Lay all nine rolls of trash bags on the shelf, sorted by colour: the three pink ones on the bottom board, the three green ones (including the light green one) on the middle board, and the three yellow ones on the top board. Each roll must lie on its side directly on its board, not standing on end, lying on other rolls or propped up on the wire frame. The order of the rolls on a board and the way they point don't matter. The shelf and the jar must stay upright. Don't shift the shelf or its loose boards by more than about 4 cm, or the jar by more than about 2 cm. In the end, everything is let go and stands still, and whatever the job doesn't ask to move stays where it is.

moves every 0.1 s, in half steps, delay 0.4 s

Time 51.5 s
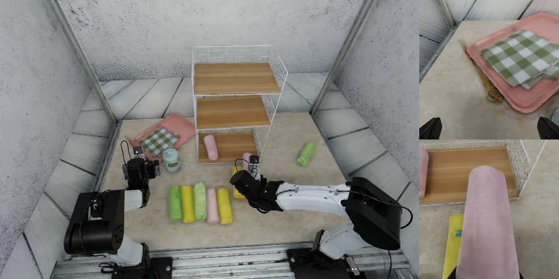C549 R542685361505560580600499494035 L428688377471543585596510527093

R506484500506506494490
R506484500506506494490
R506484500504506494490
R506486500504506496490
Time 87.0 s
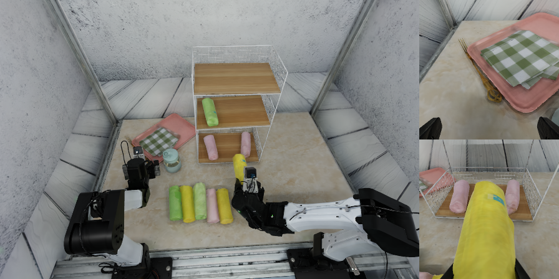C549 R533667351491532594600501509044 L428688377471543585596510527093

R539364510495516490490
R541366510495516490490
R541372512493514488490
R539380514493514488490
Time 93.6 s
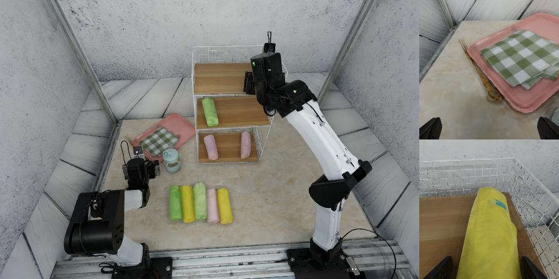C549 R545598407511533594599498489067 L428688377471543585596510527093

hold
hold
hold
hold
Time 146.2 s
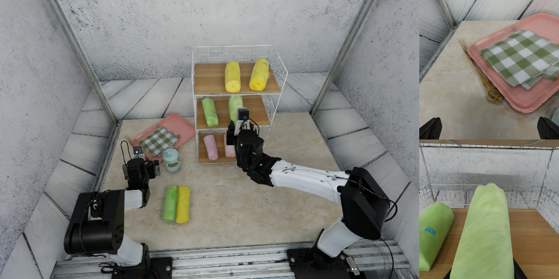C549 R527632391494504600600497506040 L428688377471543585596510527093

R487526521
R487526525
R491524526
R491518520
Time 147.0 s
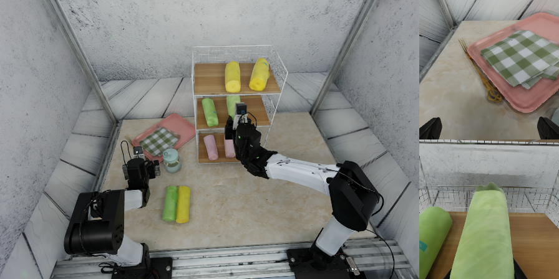C549 R526633398493504600600497507040 L428688377471543585596510527093

R491526512496498496524
R492526508496498496522
R492528508496498494500
R492532508494498494500
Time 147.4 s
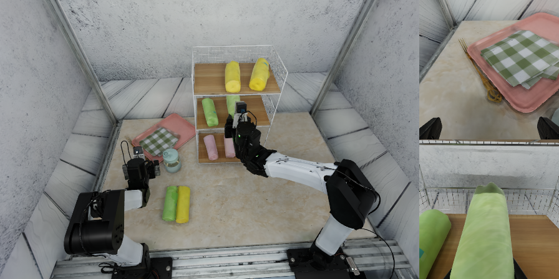C549 R526634400493503600600498507041 L428688377471543585596510527093

R494532506494498494500
R496526504496498494500
R498516502
R500510500
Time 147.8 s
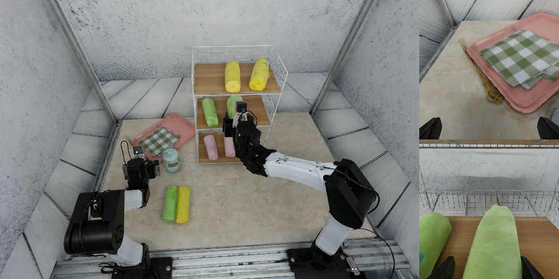C549 R526633401493502600600498507063 L428688377471543585596510527093

R500508498
R500508498
R500508498
R500508498
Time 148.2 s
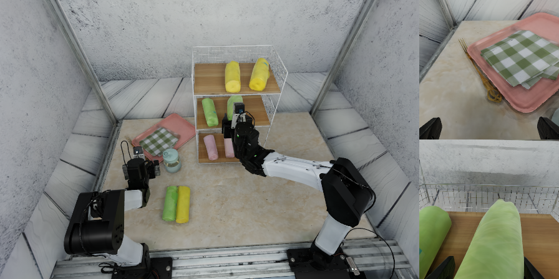C549 R525635401492503600600497508063 L428688377471543585596510527093

R500506498
hold
hold
hold
hold
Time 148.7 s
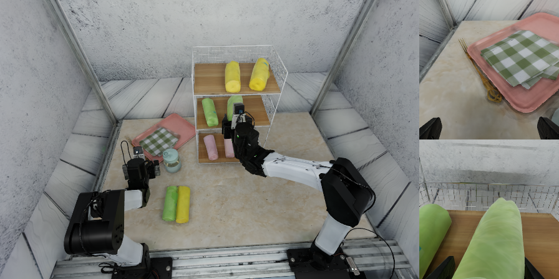C549 R525637401492504600600496508063 L428688377471543585596510527093

R501496488
R501490474
R505488454
R506478432
R509474416 L507498488498500500461
R515466415502504504500 L511498477496498498461
R534456422502506506500 L525496453492496498479
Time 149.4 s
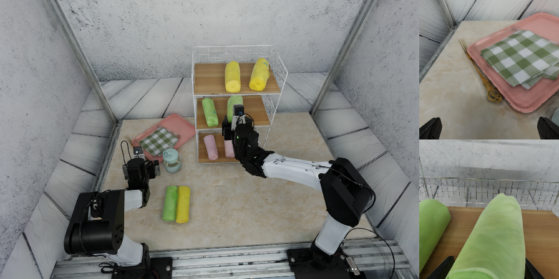C549 R525638400491505599599495509063 L428688377471543585596510527093

R552454429498506504500 L536498436488496495500
R569450444496506504500 L544504426484494495500
R577448454494504502500 L542514422480492493500
R580454464492502502500 L543522420476492495500
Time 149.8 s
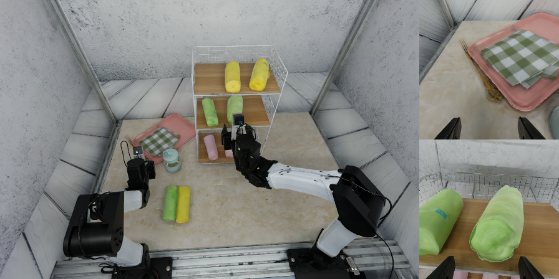C549 R524637387488505599599494512063 L430686375471544585596510527055

R580462470488500499500 L541528416474490495500
R581468479486498497500 L539528416474490497500
R577472478484496497500 L537530414474490497500
R573470478484494497500 L533530414474490497500
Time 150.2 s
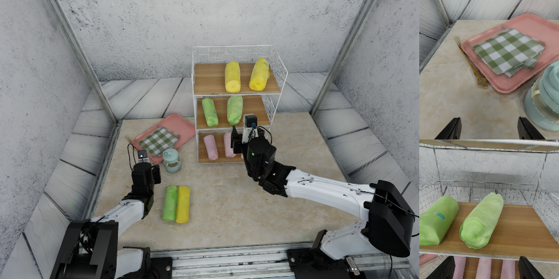C549 R534628379490505599599496511063 L439682366474546585596508525054

R573464478486494499500 L533528414474490499500
R571456478488492501500 L531524416476490499500
R571450476490492503500 L531516420478492501500
R570448474488492503500 L528504423484492499500
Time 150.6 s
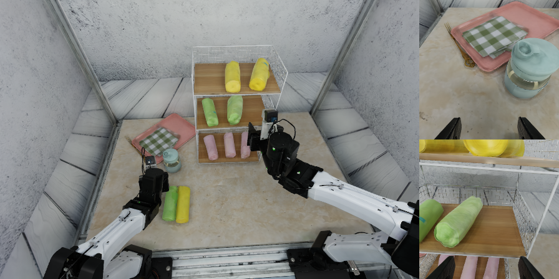C549 R547624377491511599599495510063 L449682356478553582597506523054

R570450472488492503500 L528498425486492499500
R568452470488492503500 L526498425486492499500
R568456466488492501500 L522498425486492501500
R564458464488492501500 L520498427488492501500
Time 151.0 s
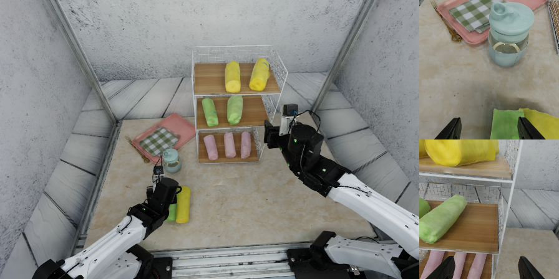C549 R558619376490515598599495510063 L458684345481561577598506519054

R562458463490492501500 L516498429490492501500
R540468466492492502500 L499498450494490504500
R530472468492492502500 L494500458494490506500
R524474469494492502500 L494500464496490506500
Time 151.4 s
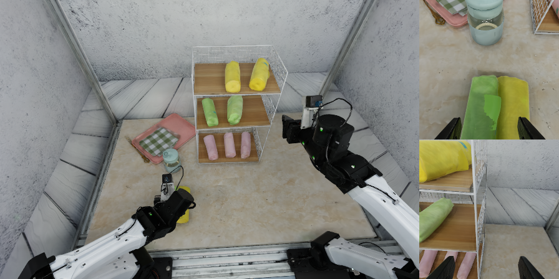C549 R571612374491520598599497510063 L468684335488566574599503514054

R530470470496494502500 L502498464498494506500
R528470471 L500496472500494504500
R518472473498494500500 L493498482500494504500
R511472475500494500500 L491500489502494506500
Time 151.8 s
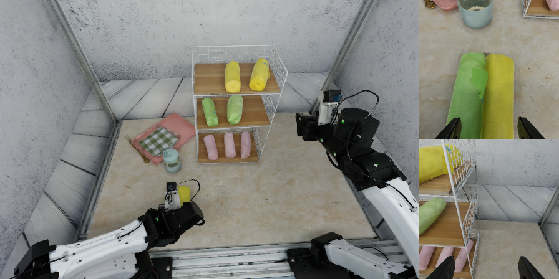C549 R579608372490524596599498511063 L473684326491570571599501512054

R509472474 L492502494502496506500
R509476478 L496504494502498506500
R509478478 L496506496502498506500
R509474478 L498508494502500506500
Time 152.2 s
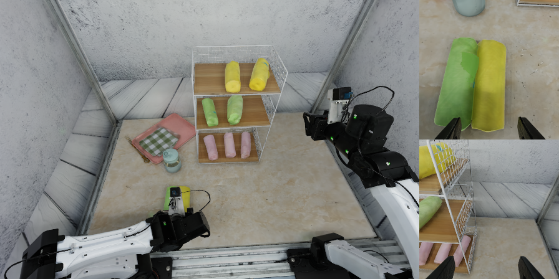C549 R584606371490527596599499511063 L476685322492572569599499512054

R509470478 L496506496502500506500
R505470480 L492504498502498506500
R503472480 L488502499502498506500
R501476482 L486502499502498508500
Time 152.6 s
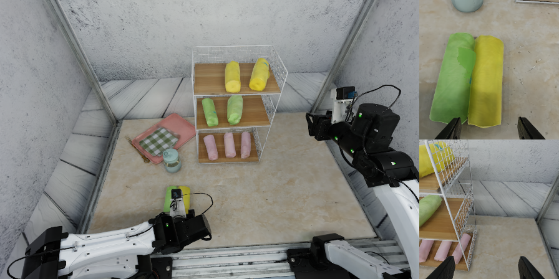C549 R585606370489529595599499512063 L478687320493572569599499512054

R503476482 L484502499502498508500
R503476482 L484502499501498510500
R503476484 L484502499502498508500
R501484488 L486502499502500508500
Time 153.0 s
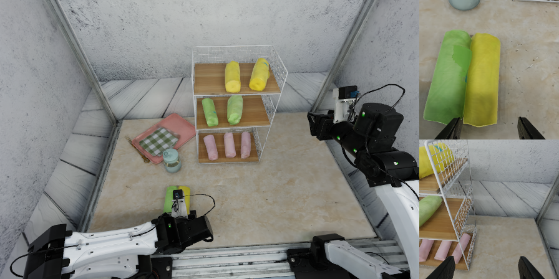C549 R586606370488529595599499513063 L479687320494572569599498511054

R500494494 L488500499502500506500
L492500500
R500504502 L494500500
R500504502
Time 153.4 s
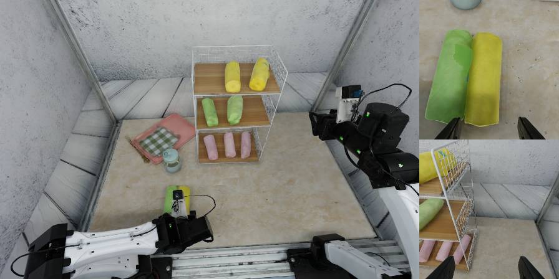C549 R586602368488526596599499513063 L478687320492572569599499512054

hold
hold
hold
hold
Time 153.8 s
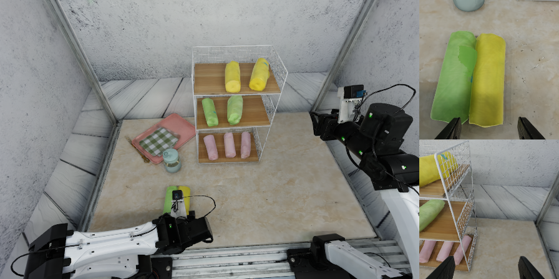C549 R586602367488526596599499513063 L477687320491572569599501512054

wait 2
L499516512
L501530526
L502546536
L512554541
L522552531502500494500
L531548522504496492500
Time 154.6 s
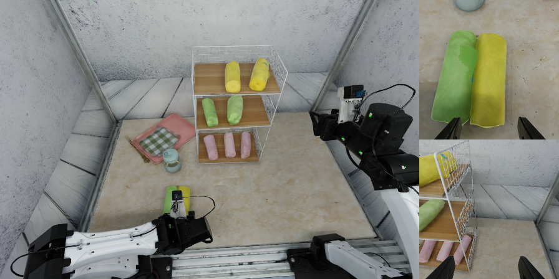C549 R586602367488526596599499513063 L476689321489572569599503513054

L529538512510488493500
L520530507516482495500
L518512509526482493500
L513500511533482492500
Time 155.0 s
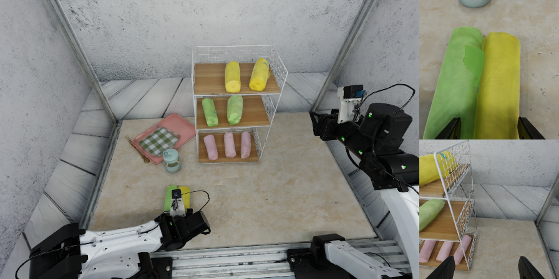C549 R586602367488526596599499513063 L475697326487570570599504515054

L511494513537484492500
L509492513538488494500
L507494512540492496500
L505494510540494498500
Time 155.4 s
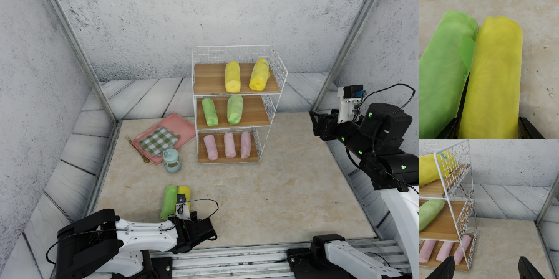C549 R586602367488526596599499513063 L476703326479565573598507521054

L503494510538496498500
L504492508538496498500
L502492508532496496500
L504494506526498497500
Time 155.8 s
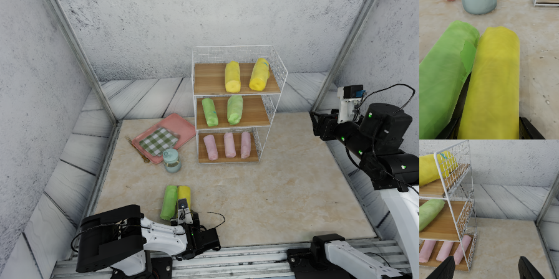C549 R586602367488526596599499513063 L477704326476551583597506524054

L504492506518498495460
L504494504510498497460
L504494504506498496460
L504496504506498498460
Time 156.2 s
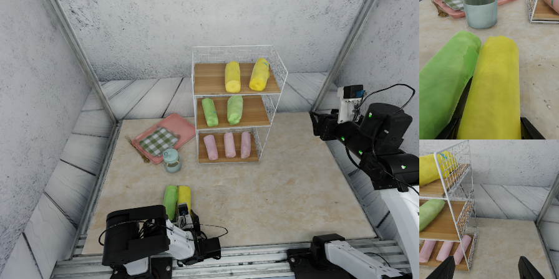C549 R586602367488526596599499513063 L477704327475539588597504526054

L504496504506500500460
L504476504
L506456502
L508420504
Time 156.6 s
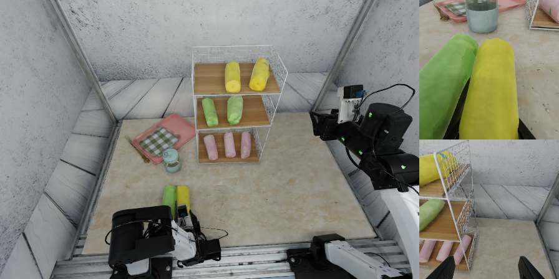C549 R586602367488526596599499513063 L477704327475536590596501527042

L508396504
L509376511500500508490
L511368517499498516490
L515368523497498522490
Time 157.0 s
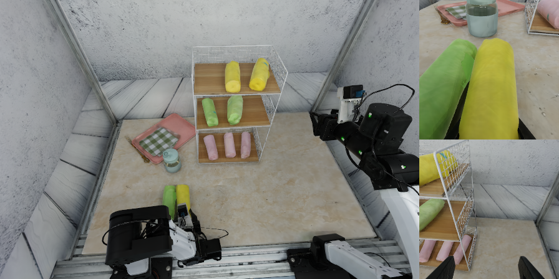C549 R586603367488526596599499513063 L478700328475535590596499527042

L516370529497498524490
L516374531497500524490
L520374531497500522490
L522376531497502518490
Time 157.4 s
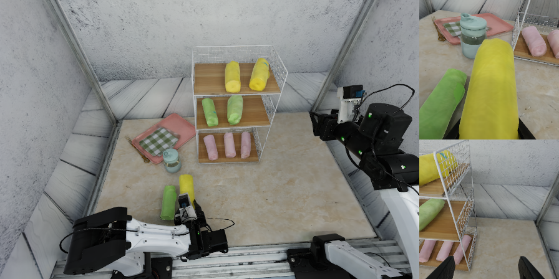C549 R586603367488526596599499513063 L485678330477534591596491527042

L526378534497502518490
L526386536497502518490
L530392536497502520490
L530394536497504518490
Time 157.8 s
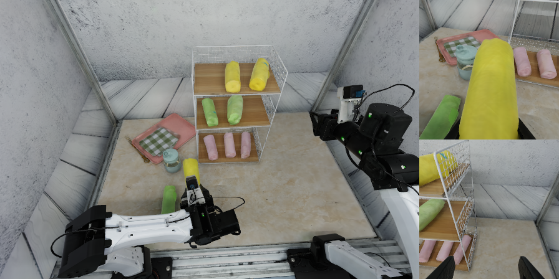C549 R586602367488526596599499513063 L491658336475533591596494528042

L530392536497504516490
L528392538497504514490
L530392540497504512490
L530396540497506512490
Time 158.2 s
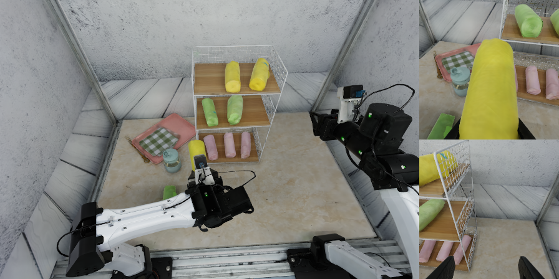C549 R586602367488526596599499513063 L496642341475532591596496528042

L532398540497506512490
L532400540497508510490
L532402542497510510490
L528410542500512508490
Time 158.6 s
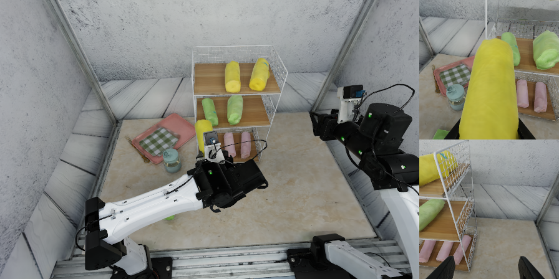C549 R586602367488526596599499513063 L504621348475530592596498527042

L530414542500514508490
L526434536498514508490
L526448532498514506490
L519478521494512506490
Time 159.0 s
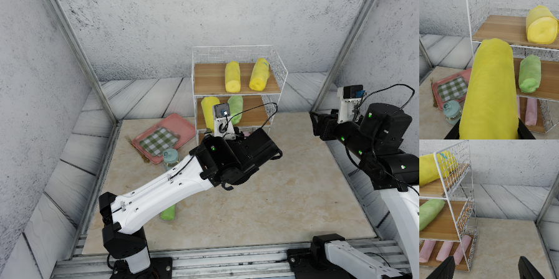C549 R586602367488526596599499513063 L509603354476526593597498525042

L513494513494510506490
L510504507494510504490
L508506504494508502490
L508504504496508498490
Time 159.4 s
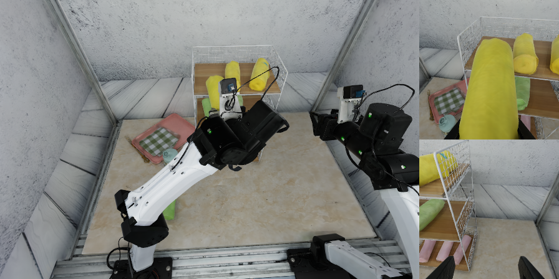C549 R586602367488526596599499513063 L511593359478524595597499523042

L504494504498508494490
L504492504498506492490
L500488500500504492490
L496484498502502492490
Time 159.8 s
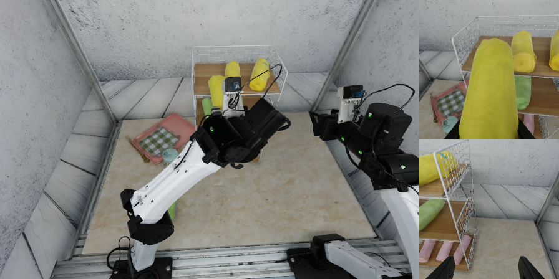C549 R586602367488526596599499513063 L512594360478525594598504522042

L498492498
L498496498
hold
hold
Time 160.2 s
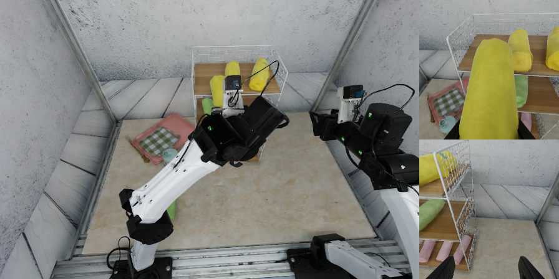C549 R586602367488526596599499513063 L513594360481526595598502519042

hold
hold
hold
hold
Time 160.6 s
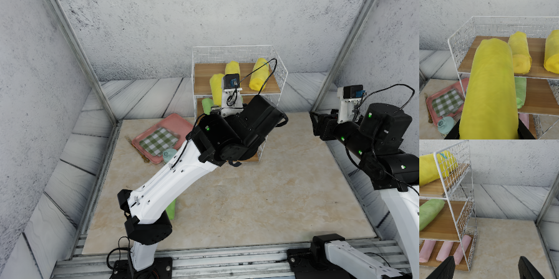C549 R586602367488526596599499513063 L513593360482526595598501518042

hold
hold
L490498493498502500490
L481498487498506500490
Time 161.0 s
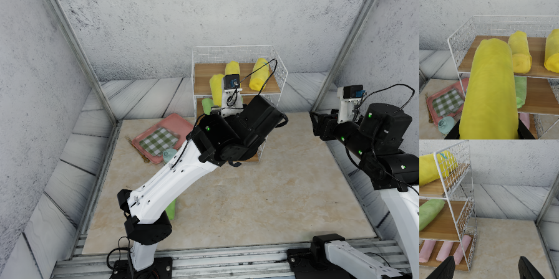C549 R586602367488526596599499513063 L513593360482526595598502518041

L472496506498510498490
L466490528498512494490
L481488559500510492490
L502498576502508494490
L523512585500510498490
L529518590498510502490
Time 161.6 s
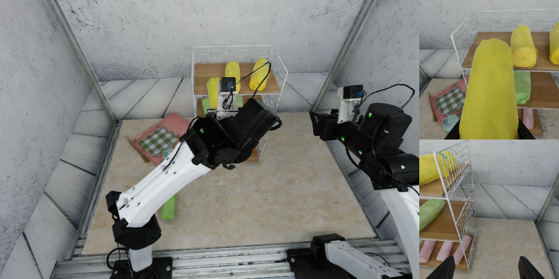C549 R586602367488526596599499513063 L509594359483528595599504517041

L531518594498510502490
L531516594498510500490
L525510590500510498490
L521504581502510498490
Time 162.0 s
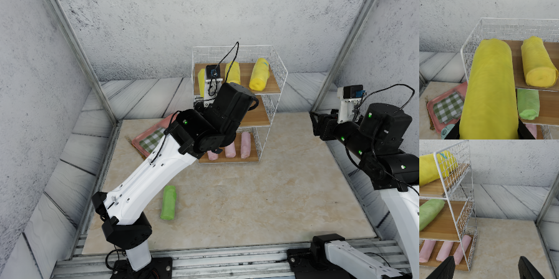C549 R586602367488526596599499513063 L503593370483527595599500517041

L521502559502508498490
L523506551502508498490
L524510545500508498490
L519512547500508500490
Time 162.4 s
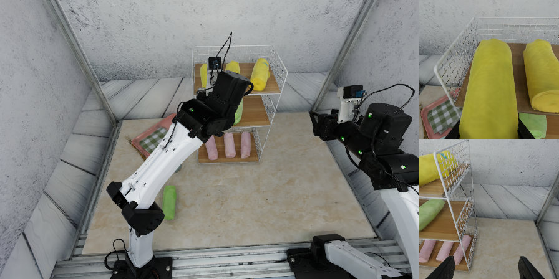C549 R586602367488526596599499513063 L504596385484529594599501517041

L518512539500506500490
L518514533
L518512529502506498490
L516512531502506498490
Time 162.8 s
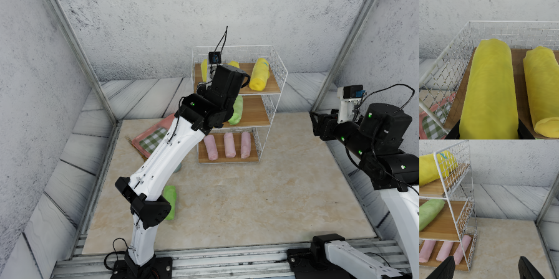C549 R586602367488526596599499513063 L504596390485528595599501516041

L514512531
L514516529
L517520527
L519524527
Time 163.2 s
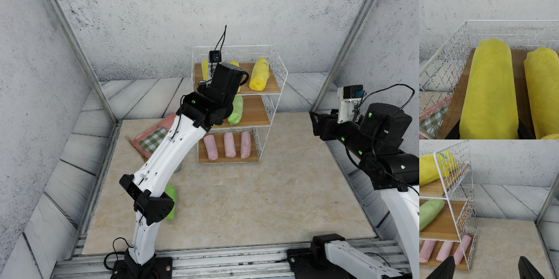C549 R586602367488526596599499513063 L504597394485529595599501515041

L515516521500504498524
L513504515502504498524
L513504515502504498522
L511508513
